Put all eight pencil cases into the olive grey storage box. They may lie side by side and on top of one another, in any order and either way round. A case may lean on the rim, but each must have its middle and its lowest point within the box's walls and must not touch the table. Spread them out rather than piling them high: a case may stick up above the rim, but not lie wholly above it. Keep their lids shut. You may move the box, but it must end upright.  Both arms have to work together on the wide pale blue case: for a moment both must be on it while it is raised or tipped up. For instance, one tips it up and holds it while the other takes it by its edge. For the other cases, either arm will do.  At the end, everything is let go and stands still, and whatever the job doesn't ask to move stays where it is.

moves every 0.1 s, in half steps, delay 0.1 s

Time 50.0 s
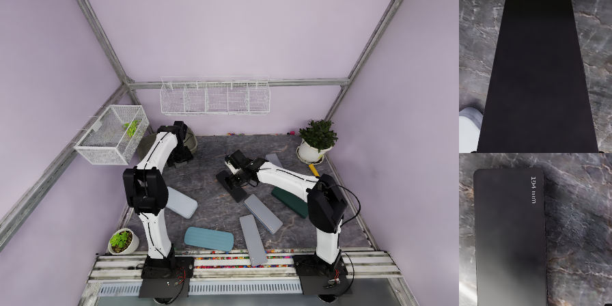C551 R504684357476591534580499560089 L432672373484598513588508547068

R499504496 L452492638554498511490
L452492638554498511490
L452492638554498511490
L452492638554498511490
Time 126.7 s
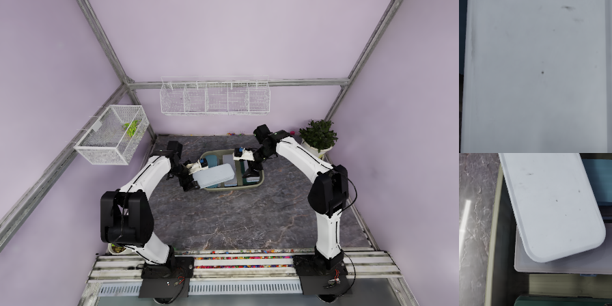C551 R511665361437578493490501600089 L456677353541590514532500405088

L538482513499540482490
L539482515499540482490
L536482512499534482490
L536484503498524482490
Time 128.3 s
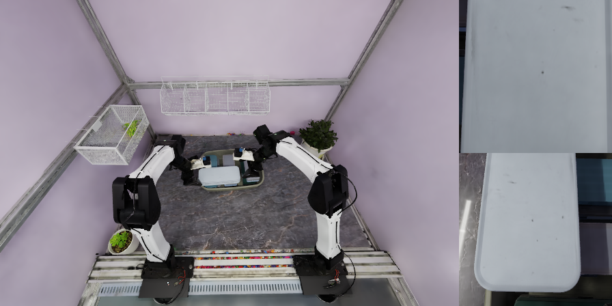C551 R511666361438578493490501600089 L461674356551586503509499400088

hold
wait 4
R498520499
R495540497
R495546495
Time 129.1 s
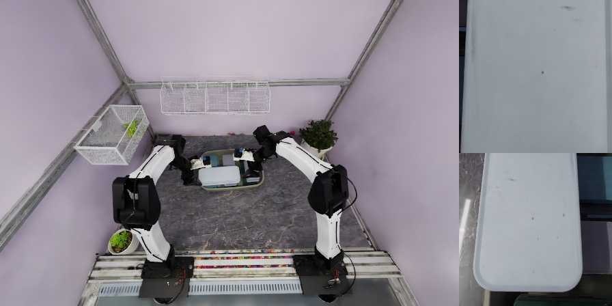C551 R511670360438578492490502600089 L461674356551586503509498400088

R492536500
R491520506505502503500
R492512508505502503500
R491508506505502503500
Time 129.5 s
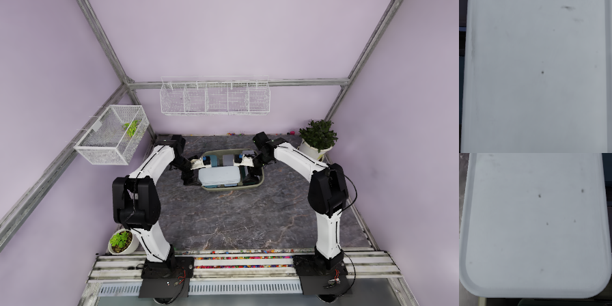C551 R512676360439579492491503600089 L461674356551586504509499400088

R493508504
R484504500
R473494501
R467490500
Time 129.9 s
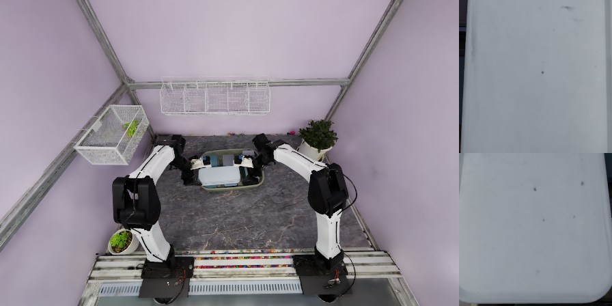C551 R511678360439579494492502600089 L461674356551586504509499400088

R471492499
R471492501
R472492505
R470494505
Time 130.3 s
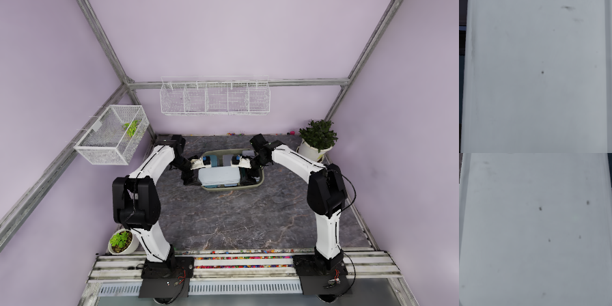C551 R508678359439579494492502600089 L461675356550586504510499400088

R474494504
R476500504
R476502504
R476502504
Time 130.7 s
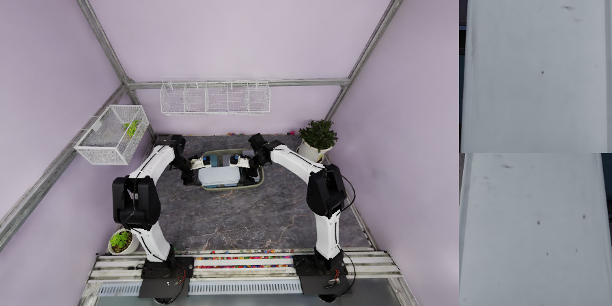C551 R507677359439579494492501600089 L461675356550586504510499400088

R478502503
R482502502
R484502502
R486502501
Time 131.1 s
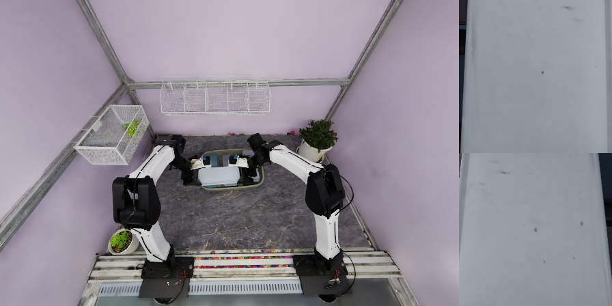C551 R505677360439579495492501600089 L461675356550587504510499400088

R492500500
R494498500
R494496500 L503498497
R496496499 L503498497
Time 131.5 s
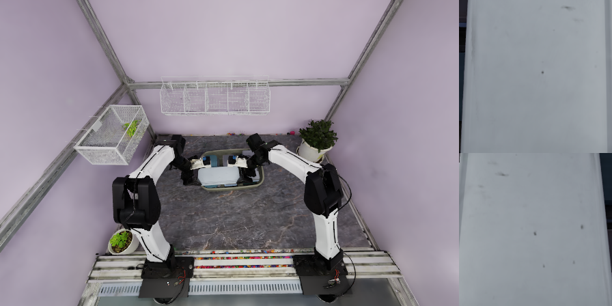C551 R505678360439579494492501600089 L461675356549587504510499400088

R496496499 L503498497
R496496499 L503498497
R496496499 L503498497
R496496499 L503498497
R498496499 L503498497
R498496499 L503498497
R498496499 L503498497
R498496499 L503498497
R498496499 L503498497
L503498497
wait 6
R494498500
R489498499
R487498499
R485498500
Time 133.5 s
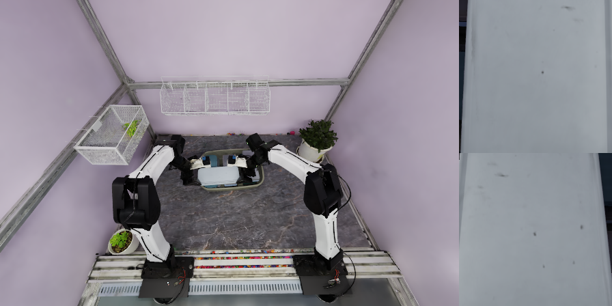C551 R504677360439579494492501600089 L460675356550587504510499401088

R485500500500498502460
R488502501500498502460
R488502501500498502460
R488502501500498502460
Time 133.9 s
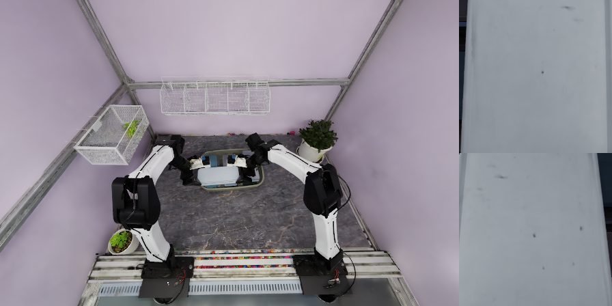C551 R504677360439579494493502600089 L460675356550586504510498401088

R488502501500498502460
R496502516 L506500515
R501502529 L507500529
R509504551 L511502553
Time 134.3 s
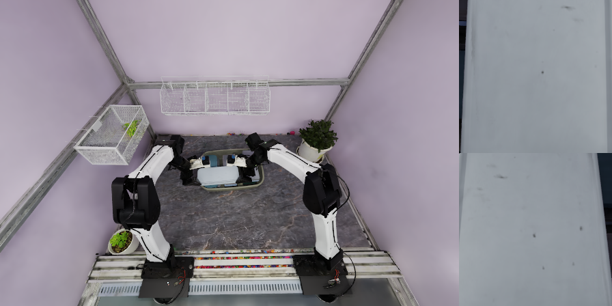C551 R504676362439579494492501600089 L460674358550586504511499401088

R517508568 L516506570
R523518566500498500490 L517520568499502496490
R526524555499498496490 L518530555499502494490
R524522529 L514526530497502495490
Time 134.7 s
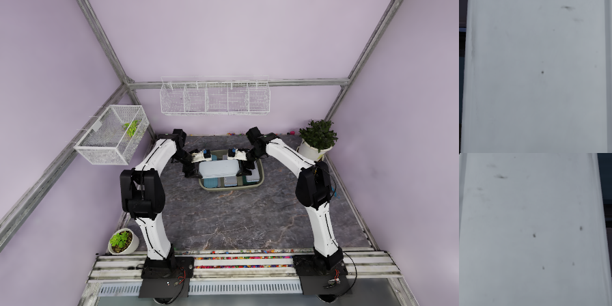C551 R505678372440580495492500600089 L461676367551586505510500401088

R520522515497498495490 L510530516498502492490
R517520508500498494490 L508532508500502492490
R517524508502498491490 L506538509501502489490
R514526507500500492490 L506540507502502491490
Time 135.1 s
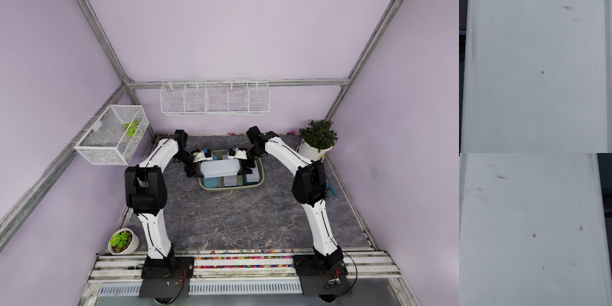C551 R506680373443582494492501600089 L463679369554584505511499401088

R510526506500500494490 L502538508500502492490
R510524506500500494490 L500534508500502494490
R508524506500500494490 L500534506500502494490
R508524506500498494490 L499534504500502494490
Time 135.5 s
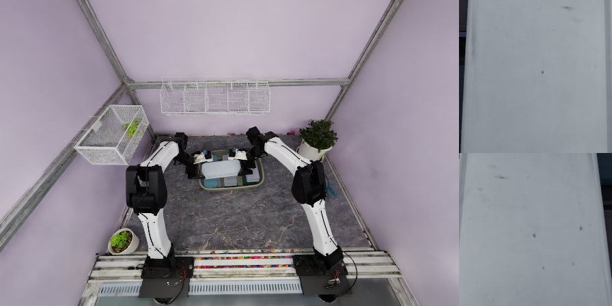C551 R507681373444583495492501600089 L463681369557582505510499401088

R507526504500498494490 L497534505
R508524506500498494490 L499534504500502494490
R507522504 L499528504
R507520504 L497524505
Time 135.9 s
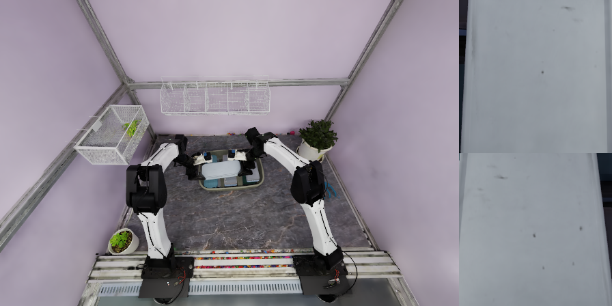C551 R507682373446584495492501600089 L463684369559581505511499401088

R507516504 L497520505
R507516504 L499518504
R507516504 L497518505
R507516504 L497518505
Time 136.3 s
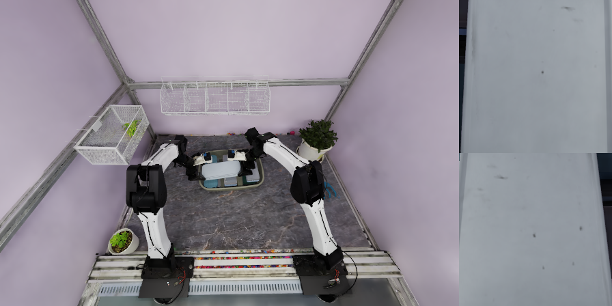C551 R507683373447584495492501600089 L463685369559580505510499401088

R507514504 L497516503
R507510504 L499510502
R505504503 L499504502
R505504503
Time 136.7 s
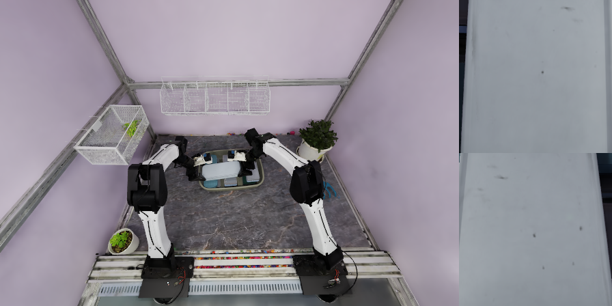C551 R507684373447585495493502600089 L463686369560580505510498401088

R507504502 L498504500
R506504500
R504504499
R504504499 L498502499
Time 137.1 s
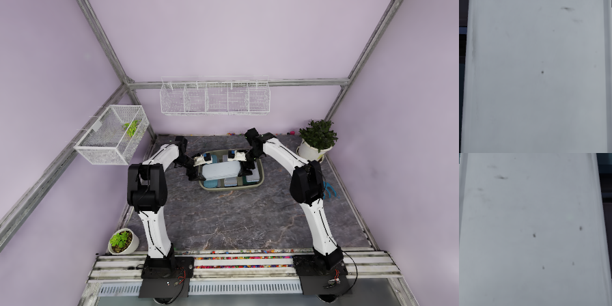C551 R507684374447584495492501600089 L463686369560580505510499401088

R504504499 L498502499
R504504499 L497502497
R503504497 L495502497
R503504497 L495502497
R503504497 L497502497
R503504497 L497502497
R503504497 L497502497
R503504497 L497502497
R503504497 L497502497
R503504497 L497502497
R503502497 L495502497
R503502497 L498502499
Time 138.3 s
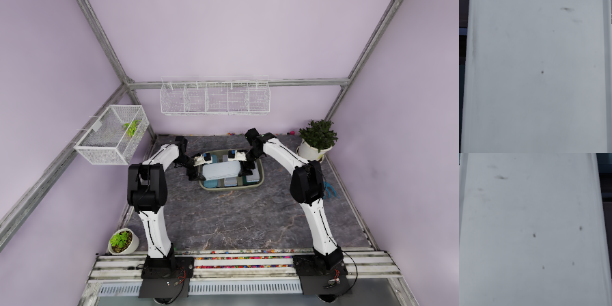C551 R507684374446584495492501600089 L463686370561579505510499401088

R503502497 L498502499
R501502498500500498514
L498502499
L498502499
R501498504498508499500
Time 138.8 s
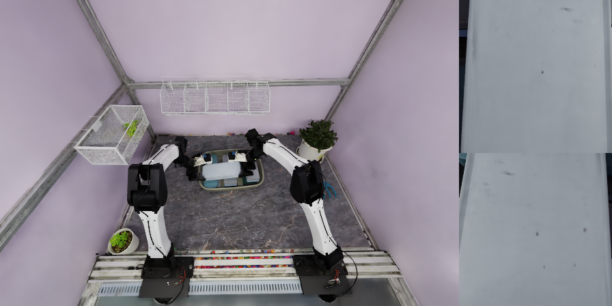C551 R508685372447584493485499599090 L463686369560580505506502400088

R500496508496514499500 L498502499494492501490
R500496508496516499500 L498500499494492501490
R504490509496516499500 L498500499494492501490
R509484510496514499500 L498502500494492501490
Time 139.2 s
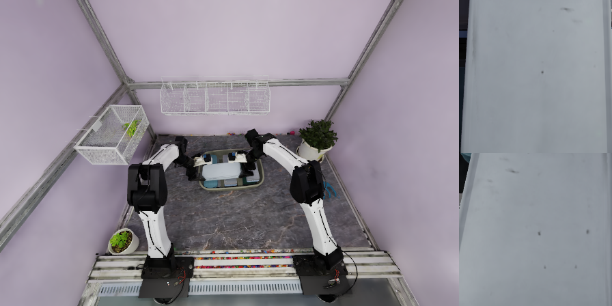C551 R508685372447585493486500599090 L463686369560580505507501400088

R515462509496512499500 L498500500496494501490
R516442506496510501500 L498500500496494501490
R527418499496508501500
R539412490494508501500
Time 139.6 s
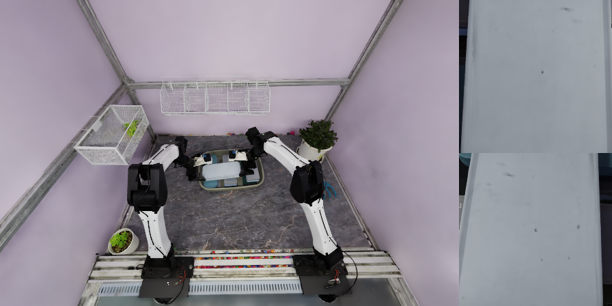C551 R509680374447585495488498599090 L463686369560580505509499400088

R535426485494508500500
R542422477492506500500 L498500500500500502514
R545404474494504501500
R538406478
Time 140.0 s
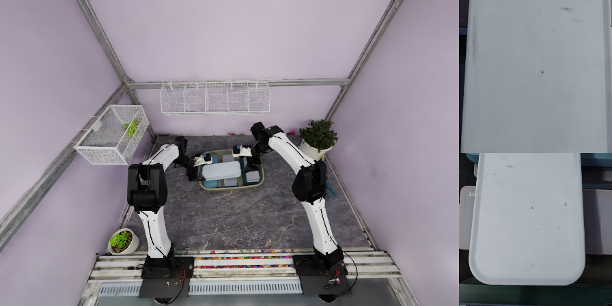C551 R515671375448585495489499599090 L463686369559580504510498401088

R525426477 L497494503
R514452476494504501500 L495486505
R505462478495504503500 L489464507
R502462483 L485444508506502499500
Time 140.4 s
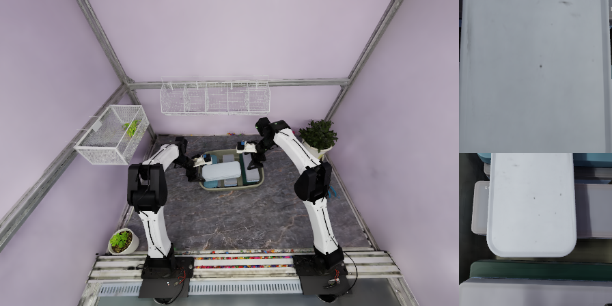C551 R518668374448585494490501600090 L463686367559581502510495401088

R500462485 L476424510510502498500
R500462485 L467418508510502498500
R501464487 L466422504510502498500
R499470490 L476434502510504498500
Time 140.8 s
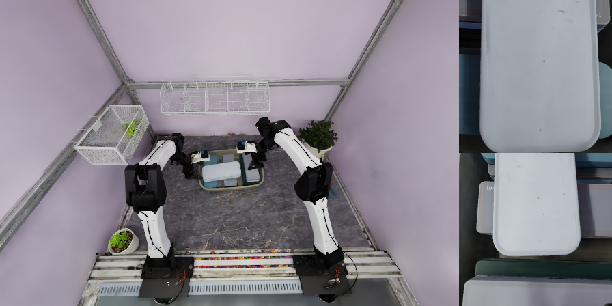C551 R519666373448585495490500600090 L459678368558581502511495401088

R497482495 L482442501509504496500
R498496499 L484446500509504496500
L483446504512504497500
R499504502 L483448506512504497500
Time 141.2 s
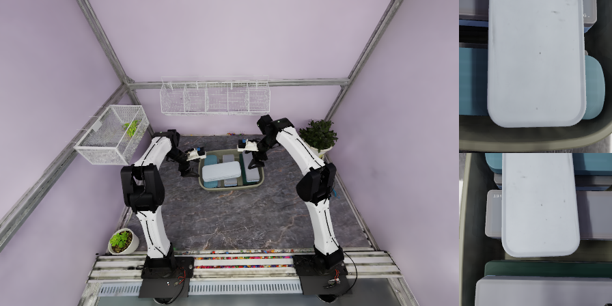C551 R518663372446584495492501600090 L456674368558581501511494401088

R499506502 L487454505512504497500
R499504502 L487458505512504497500
R499506502 L487462505511504495500
R500506502 L485460508512502497500
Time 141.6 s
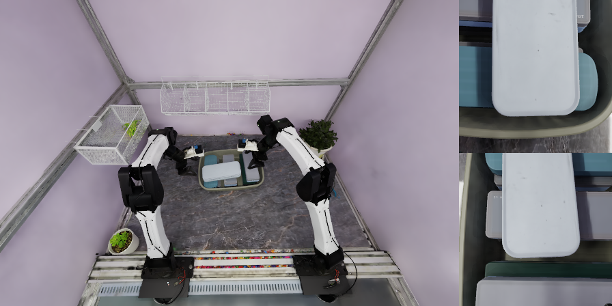C551 R518663372446584495492501600090 L454670367558581501510494401088

R500506502 L488464511512502497500
R500506502 L494470510512502497500
R499506502 L496476509511504495500
R499506502 L496480509509504496500
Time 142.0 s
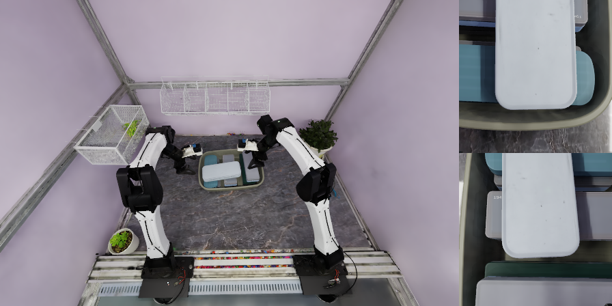C551 R518663372446584495492501600090 L453668367558581501510494401088

R499506502 L497480511512502497500
R500506502 L497480513512502497500
R500506502 L499484511509502496500
R500506502 L501484510509502496500
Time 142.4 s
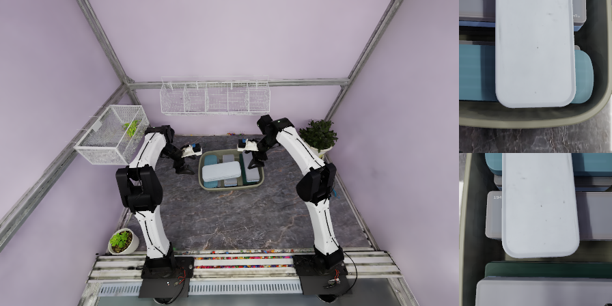C551 R518663372446584495492501600090 L452667367558581502509496401088

R500506500 L502488508507500496500
R500506500 L505494503
R500506500 L504496501
R500506500 L502496500
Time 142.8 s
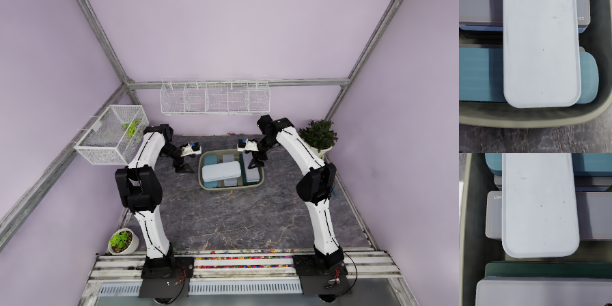C551 R518663372446584495492501600090 L452666369560580505509499400088

R500506500 L503498497
R500506500 L501498496
R500504500 L501498496
L501498496
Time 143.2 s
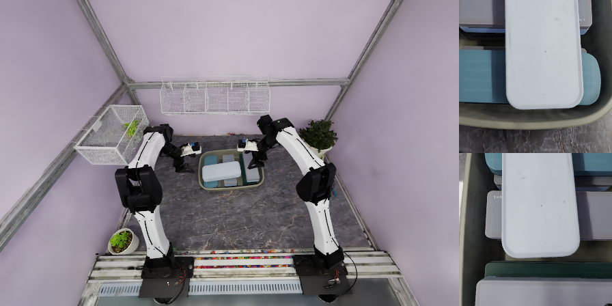C551 R518663372446584495492501600090 L453666369560580505509500400088

hold
hold
hold
hold
